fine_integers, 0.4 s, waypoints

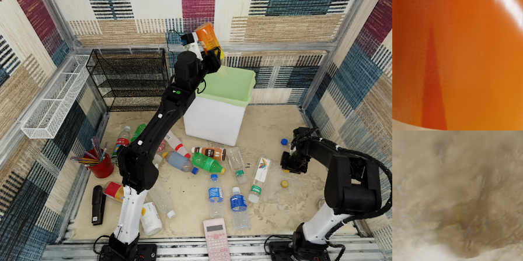R 321 -350 34, 15 0 -99, -38 -92 -6, 29. L 570 -12 465, 87 -47 12, -46 -72 52, 53. Camera -119 49 868, 63 0 -78, -2 -100 -2
32071,-35007,3438,-30419,6079,-2357,2892,56996,-1208,46459,17019,448,16645,5336

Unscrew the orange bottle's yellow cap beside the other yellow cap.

30159,-35176,2325,-30625,6471,-1281,2220,58589,309,45869,17117,1144,17225,8252
